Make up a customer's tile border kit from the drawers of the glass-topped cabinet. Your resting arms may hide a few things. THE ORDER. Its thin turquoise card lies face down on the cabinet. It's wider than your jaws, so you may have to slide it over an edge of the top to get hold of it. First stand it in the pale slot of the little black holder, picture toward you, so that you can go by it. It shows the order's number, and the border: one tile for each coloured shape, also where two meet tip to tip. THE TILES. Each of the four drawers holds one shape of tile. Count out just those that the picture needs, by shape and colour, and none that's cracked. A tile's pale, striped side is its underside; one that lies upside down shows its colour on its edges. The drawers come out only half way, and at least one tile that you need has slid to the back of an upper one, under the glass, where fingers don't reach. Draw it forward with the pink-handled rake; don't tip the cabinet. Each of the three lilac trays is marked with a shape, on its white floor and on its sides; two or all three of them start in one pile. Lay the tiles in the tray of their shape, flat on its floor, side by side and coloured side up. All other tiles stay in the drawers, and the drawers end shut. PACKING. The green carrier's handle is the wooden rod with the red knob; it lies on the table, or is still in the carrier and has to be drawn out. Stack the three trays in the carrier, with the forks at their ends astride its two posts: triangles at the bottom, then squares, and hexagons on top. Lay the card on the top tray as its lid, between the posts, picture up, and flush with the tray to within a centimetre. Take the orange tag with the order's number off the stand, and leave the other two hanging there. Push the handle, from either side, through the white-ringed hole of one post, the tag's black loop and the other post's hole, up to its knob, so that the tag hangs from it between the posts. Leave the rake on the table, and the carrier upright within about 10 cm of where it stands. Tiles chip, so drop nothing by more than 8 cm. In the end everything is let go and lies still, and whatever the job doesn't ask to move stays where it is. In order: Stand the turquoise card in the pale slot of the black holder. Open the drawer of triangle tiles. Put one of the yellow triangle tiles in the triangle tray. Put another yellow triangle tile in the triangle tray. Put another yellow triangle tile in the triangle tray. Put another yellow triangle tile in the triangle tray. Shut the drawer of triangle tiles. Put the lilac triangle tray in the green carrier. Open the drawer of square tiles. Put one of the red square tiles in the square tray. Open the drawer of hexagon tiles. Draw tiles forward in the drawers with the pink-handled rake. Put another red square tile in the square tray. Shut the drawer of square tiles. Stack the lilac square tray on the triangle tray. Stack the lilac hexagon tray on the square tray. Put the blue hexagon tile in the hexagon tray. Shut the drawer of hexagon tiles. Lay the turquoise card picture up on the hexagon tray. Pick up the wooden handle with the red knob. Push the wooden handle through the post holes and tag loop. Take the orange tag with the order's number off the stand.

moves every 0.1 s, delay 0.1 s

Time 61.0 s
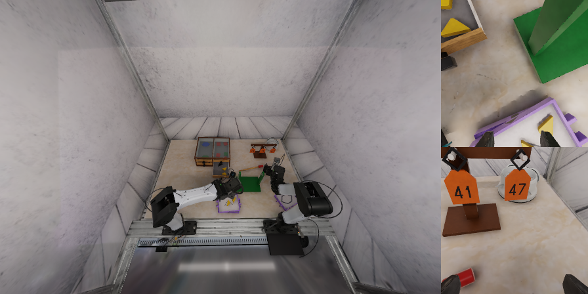C549 R600703378525537589597493476089 L512699335521587544592498461042

L491487564506506496505
L497496566506507496500
L500504567505508496500
L505509564506508496500
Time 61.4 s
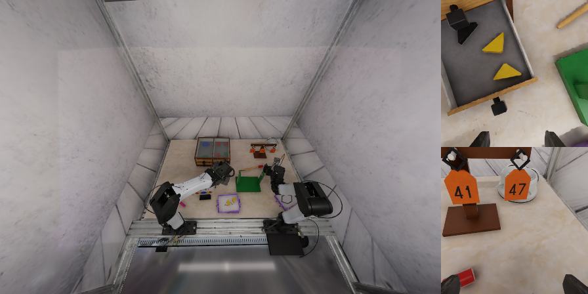C549 R600703378525537589597493476089 L504701355519586547592500462046

L509509563507508495500
L513503550508507494500
L515497539507507494500
L515489524506506494500
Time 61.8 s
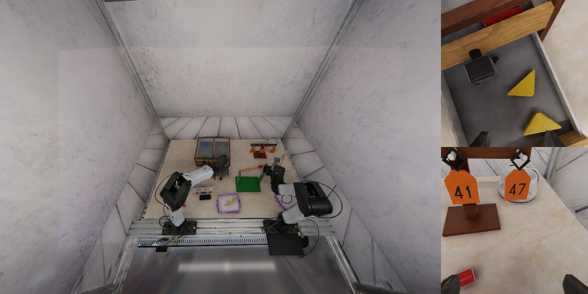C549 R600703378525537589597493476089 L502708370519585548591502460046

L515485516505505493500
L513485510504504494500
L511487508503503494500
L509488508503502495500
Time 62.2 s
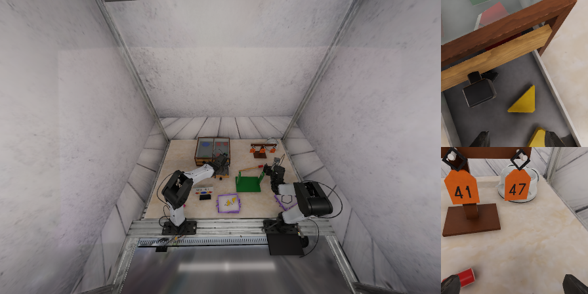C549 R600703378525537589597493476089 L504708372521584550590502457046

L509488507503502495500
L508489507502502496500
L505492505502501497500
L503496502
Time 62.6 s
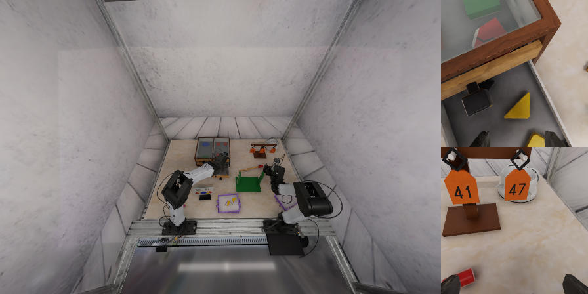C549 R600703378525537589597493476089 L506705374526582551590499456046

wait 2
L499501499
L499501498
L499501498
L499501498
L499501498
L499501498
L499501498
L499501498
L499501498
hold
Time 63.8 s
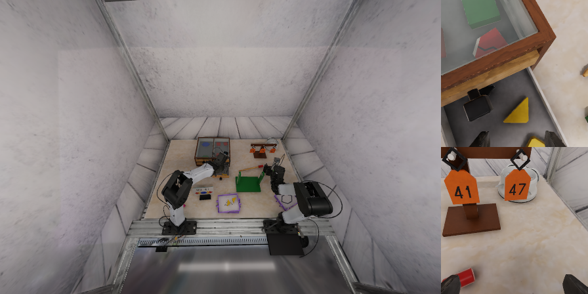C549 R600703378525537589597493476089 L506705375526582552590499456046

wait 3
L501505501
L502510503
L503514504
L504518506
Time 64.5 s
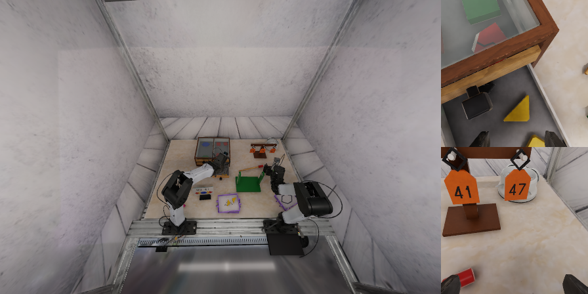C549 R600703378525537589597493476089 L506705374526582552590499456046

L504522505
L503525503
L502524503
L502522503
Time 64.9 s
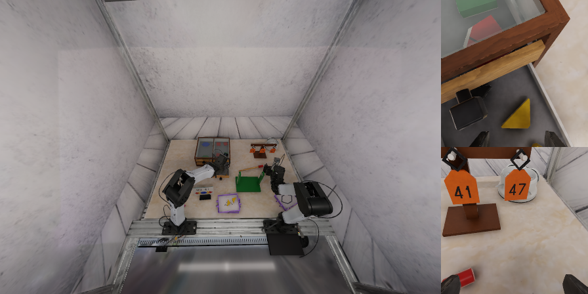C549 R600703378525537589597493476089 L506710375526582551590499456046

L503518504
L503516503
L503512503
L502510503
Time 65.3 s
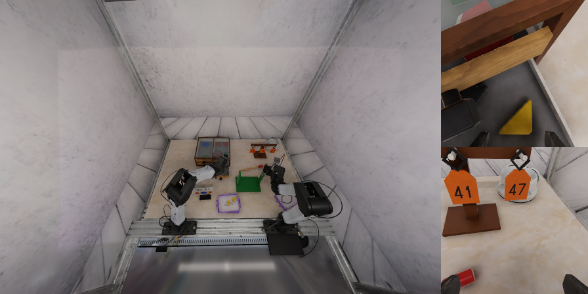C549 R600703378525537589597493476089 L507713375526581552590499456046

L501509502
L501510501
L501510501
L501510501
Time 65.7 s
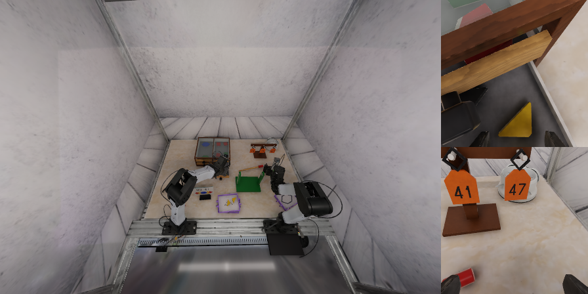C549 R600703378525537589597493476089 L507713375526581552590499456046

L500509501498500500471
L500505501499500500471
L501501501500500500486
L500500501500500500490
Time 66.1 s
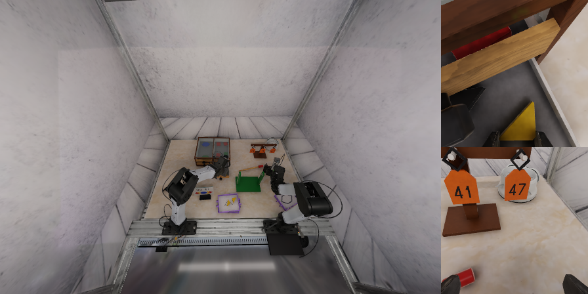C549 R600703378525537589597493476089 L507715376526582552590499456029

L500500501500500500490
L500500500500500500490
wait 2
L499494499
L498488498
L498476489500504500490
L498465480500508500490
L501454462500519500490
L505447448501528500490
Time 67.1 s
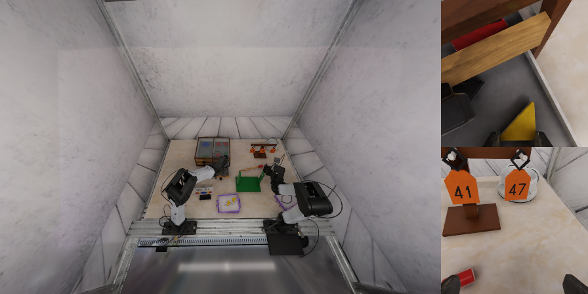C549 R600703378525537589597493476089 L506710372528582549588499452029

L508454438499535501490
L513463432498540503490
L516477431497543505490
L515486430497544506490
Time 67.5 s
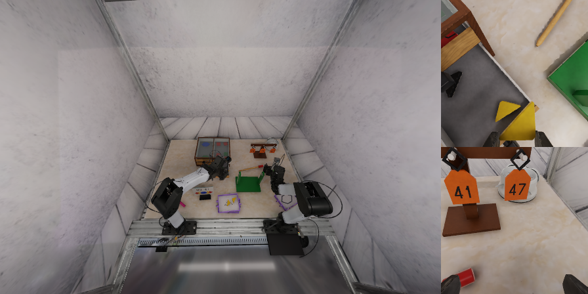C549 R600703378525537589597493476089 L510697356543582537566499425029

L516493431498544506490
L516496433500544504490
L516500434501544501490
L515505435501544499490
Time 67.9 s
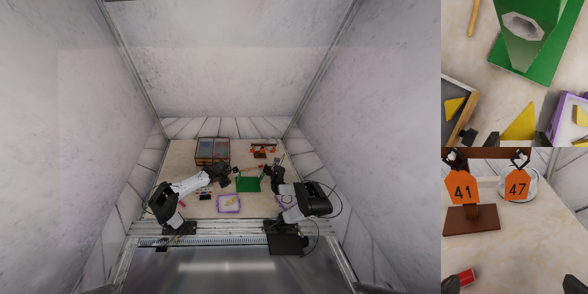C549 R600703378525537589597493476089 L516698338550585515530500405029

L515510437500544497490
L517513439500545495490
L517516443499543494490
L518522446498541494490
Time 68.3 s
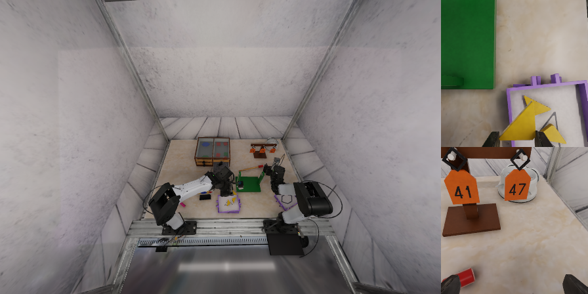C549 R600703378525537589597493476089 L521703321553585493489499401029

L514518458498533494490
L511511468499526494490
L507501480499517494490
L505496486499511495490
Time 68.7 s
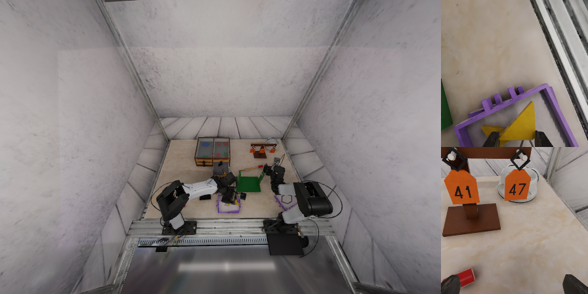C549 R600703378525537589597493476089 L525710312551583478464498407029

L503495489499507497490
L502495490498505498490
L501496490498504498490
L501496491498504498490
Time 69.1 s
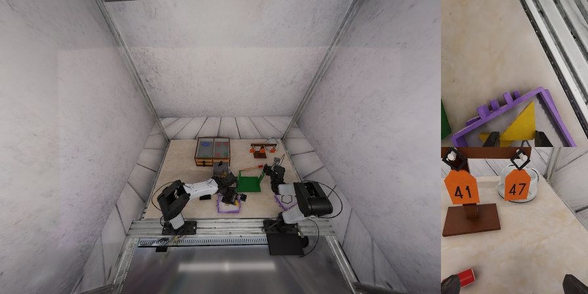C549 R600703378525537589597493476089 L525710311551583477461499408029

L501496492498503498490
L500497494
L499497497
L499498498
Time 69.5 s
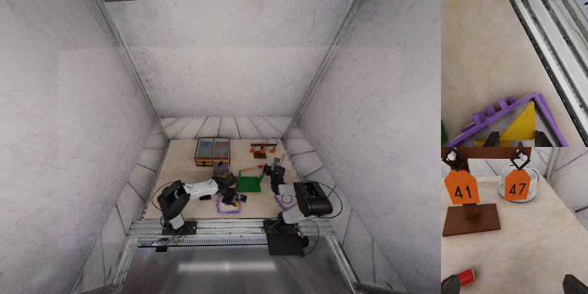C549 R600703378525537589597493476089 L526709309552581474458498409029

L498499499
L498499500
L498499500
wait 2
L500498500
L500498501
hold
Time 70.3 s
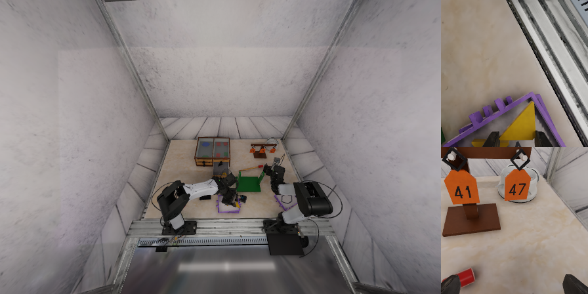C549 R600703378525537589597493476089 L525709309552581474458498409029

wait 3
L500505501
L499510502
L499517503
L501521504
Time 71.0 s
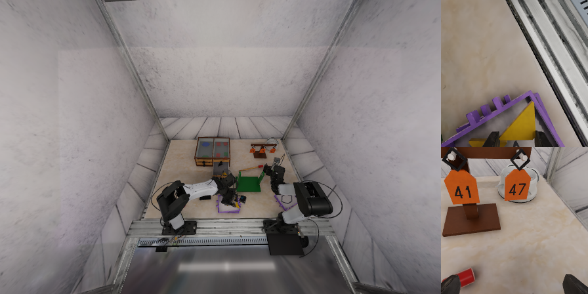C549 R600703378525537589597493476089 L524710308552581473458497409029

L503522504
L504523504
L504519504
L504515504
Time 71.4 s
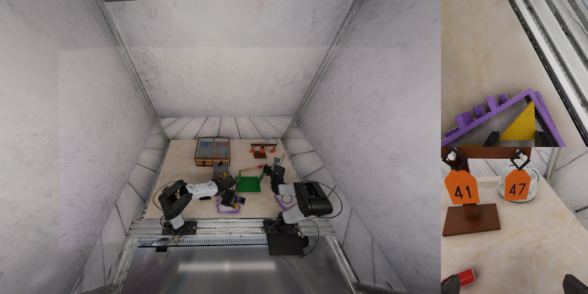C549 R600703378525537589597493476089 L524715308552581473458497410029

L504510504
L503509503
L502509503
L501509502
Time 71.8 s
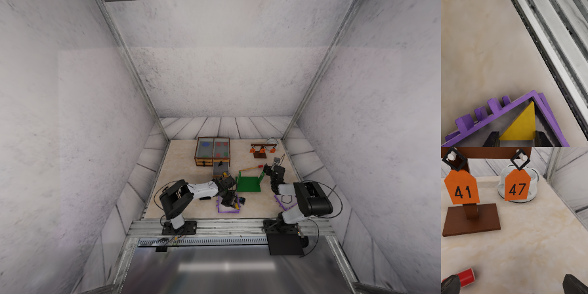C549 R600703378525537589597493476089 L525715309553581474457499409029

L501509502500500501514
L500508502500500501510
L500504502500500501506
L500502501
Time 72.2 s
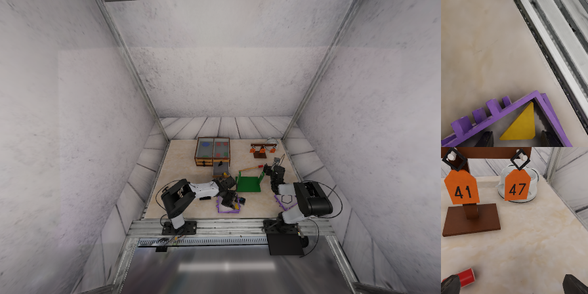C549 R600703378525537589597493476089 L525718309552581474457498410039

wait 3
L500492501
L500483501
L492467511503497501500
L484452521506494501500
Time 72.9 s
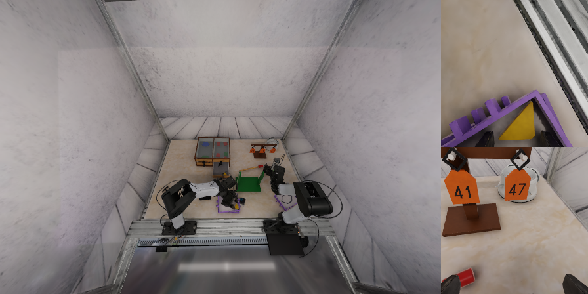C549 R600703378525537589597493476089 L525716309551582473457497410039

L473443536509491502500
L465443544510490505500
L460455548508489509500
L458467547506489512500
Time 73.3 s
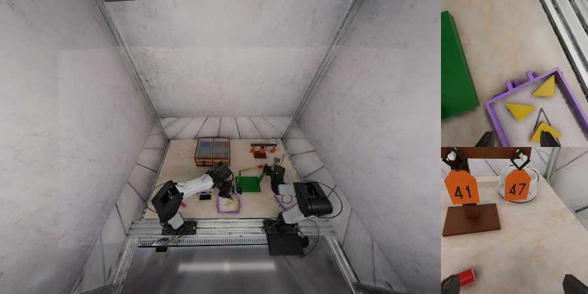C549 R600703378525537589597493476089 L518699324554583487469505405039

L460480545505490514495
L464488545504492514495
L471500546501494514500
L475509547499495514500
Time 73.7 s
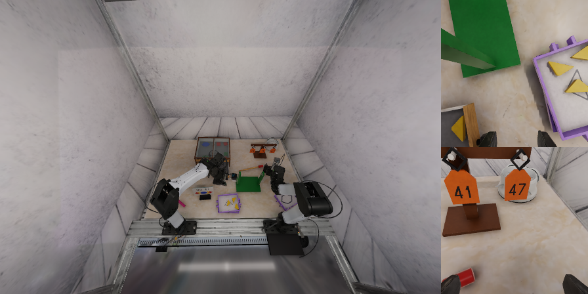C549 R600703378525537589597493476089 L508693342547588497480507402034

L483515546498497515500
L490517544497498515500
L499520540498501517500
L503522536499502519500
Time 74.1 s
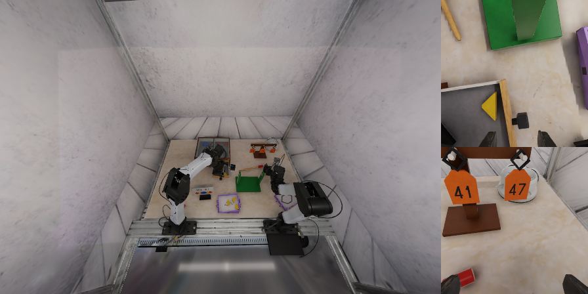C549 R600703378525537589597493476089 L507699359536593496482503402034

L501518524499502517500
L498514513499501515500
L495506500499501511500
L496500495499501508500
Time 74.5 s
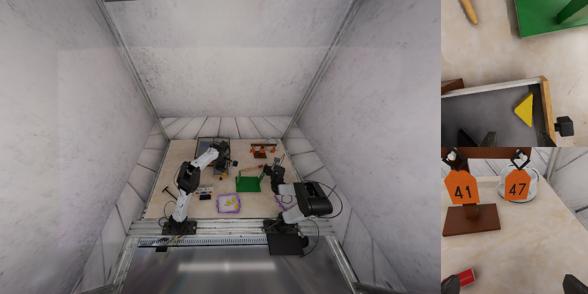C549 R600703378525537589597493476089 L508705368525597496482501402034

L496498494499501506500
L497498495499501505500
L498499496499501504500
L498500495499501504500
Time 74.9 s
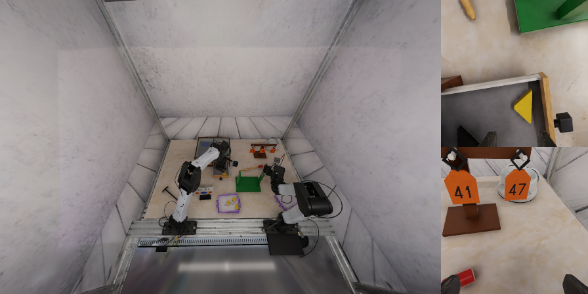C549 R600703378525537589597493476089 L507705368522597496482500402034

L499500496499501503500
L500500497
hold
hold
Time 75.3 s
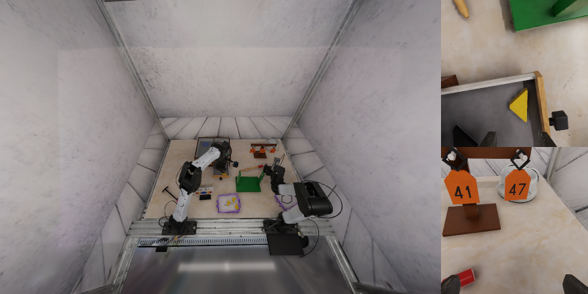C549 R600703378525537589597493476089 L507705367519598495481498402034

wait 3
L501504501
L502509501
L503516501
L504523501
L503526500
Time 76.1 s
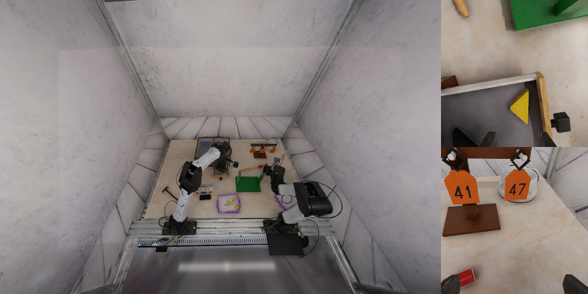C549 R600703378525537589597493476089 L507708367519598494480498402034

L502524500
L502520501
L502517502
L502513502
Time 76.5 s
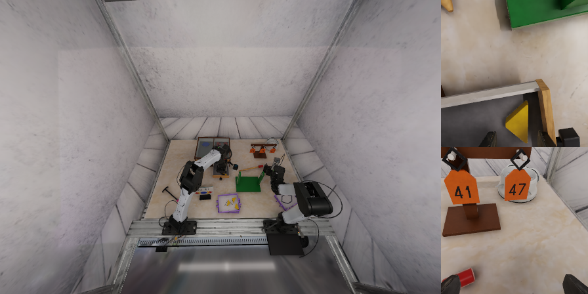C549 R600703378525537589597493476089 L507713366519598494480498402034

L501512502
L501509501
L501507500
L500506499
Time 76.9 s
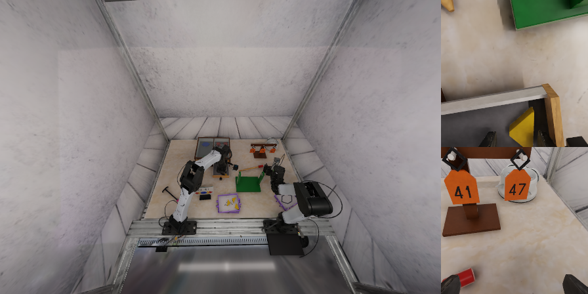C549 R600703378525537589597493476089 L508714367519598495480499402034

L500506499
L499506498
L499505498
L500502499500499500476
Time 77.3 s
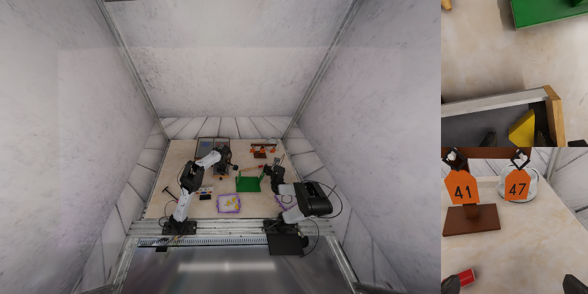C549 R600703378525537589597493476089 L508716367519598494480498402034

L501500500501500499476
L501499501501500499488
L500498500500500500492
L500499500500500500492
